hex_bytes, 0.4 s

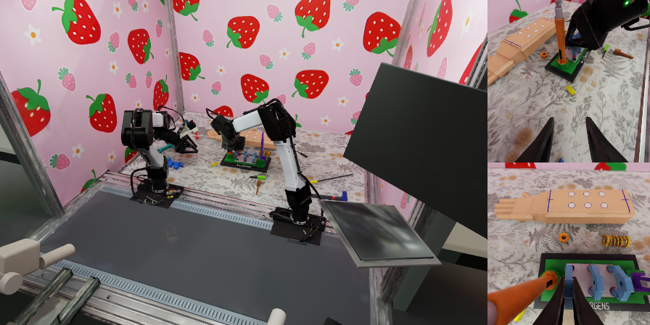R -31 780 1242, 18 71 69, 97 1 -26, 12. L -229 763 1198, 79 59 17, 23 -2 -97, 45. Camera 872, 0 58 82, 100 0 0

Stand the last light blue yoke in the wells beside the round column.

8007FE7F87F67F67F6FFF7ED7FC7FB7FE7FB7F3885
